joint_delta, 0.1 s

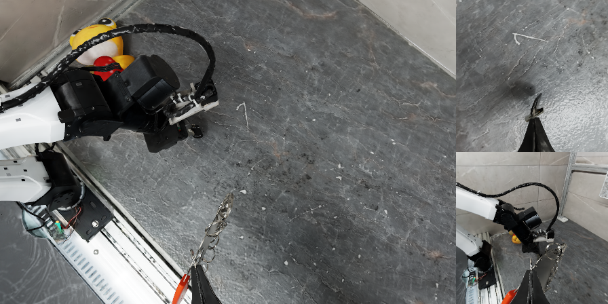R joints 80 49 53 -15 18 3, 105 -2 356, 46 87 -18, 89 -46 1, 1. L joints -16 63 36 -34 5 9, 250 219 87, 42 -21 -88, -43 -90 1, 2. Camera 145 -2 750, 19 18 -97, 70 -71 0

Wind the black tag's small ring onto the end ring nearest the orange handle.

R500500500500500500499 L492564498554484489498
